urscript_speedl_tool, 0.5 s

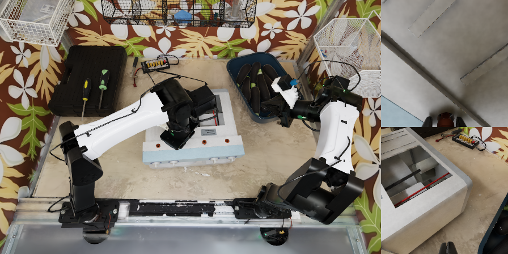R 250 585 398, -72 50 47, 55 1 83, 0. L -23 642 292, 3 100 0, 60 -2 80, 20. Camera 834, 1 88 48, 100 -1 0

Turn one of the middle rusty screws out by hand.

speedl(in_tool([0.000, 0.000, 0.000, 0.00, 0.00, 0.00]), a=5) # right
rq_move(255) # right
speedl(in_tool([0.000, 0.000, 0.000, 0.00, 0.01, 0.01]), a=5) # left
rq_move(240) # left
